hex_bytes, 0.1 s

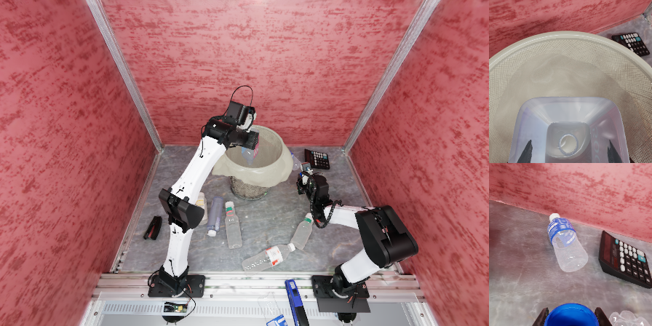R 285 747 548, -3 34 94, 96 -25 12, 30. L 27 552 584, 39 70 60, 88 -8 -47, 56. Camera 882, 1 77 64, 100 -1 0

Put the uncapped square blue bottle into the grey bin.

7BE7FC88B83F7B8872FFF7B07FF8908037B4804D2E
